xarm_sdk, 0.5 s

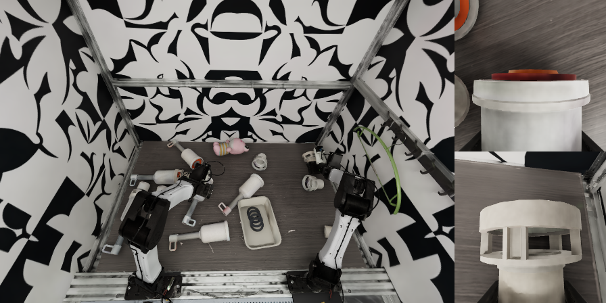R 553 -483 31, 75 -1 -66, 6 -99 9, 51. L 405 146 41, 48 -9 -87, -36 -93 -10, 72. Camera -91 66 900, 65 -5 -76, -3 -100 4
right.set_servo_cartesian([553.3, -482.7, 30.8, 172.6, -48.0, 8.9])
right.set_gripper_position(499)
left.set_servo_cartesian([404.9, 146.0, 41.0, -173.3, -28.7, -24.3])
left.set_gripper_position(698)

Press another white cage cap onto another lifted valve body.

right.set_servo_cartesian([552.9, -480.0, 45.7, 172.3, -48.0, 9.3])
right.set_gripper_position(366)
left.set_servo_cartesian([408.3, 123.3, 104.6, -171.5, -31.7, -31.2])
left.set_gripper_position(558)
